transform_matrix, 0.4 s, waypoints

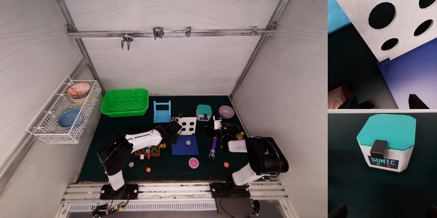R 383 -278 74, 85 15 -50, 14 -99 -6, 94. L 306 9 91, 52 -20 -83, -44 -89 -6, 59. Camera -129 57 874, 65 0 -76, -1 -100 -1
right matrix: 0.503 0.137 0.853 0.383 0.014 -0.989 0.150 -0.278 0.864 -0.064 -0.499 0.074; gripper: 0.094
left matrix: 0.733 -0.445 0.515 0.306 -0.401 -0.894 -0.200 0.009 0.549 -0.060 -0.833 0.091; gripper: 0.059

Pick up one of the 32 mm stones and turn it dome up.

left matrix: 0.735 -0.559 0.383 0.288 -0.511 -0.829 -0.229 -0.044 0.445 -0.027 -0.895 0.085; gripper: 0.052
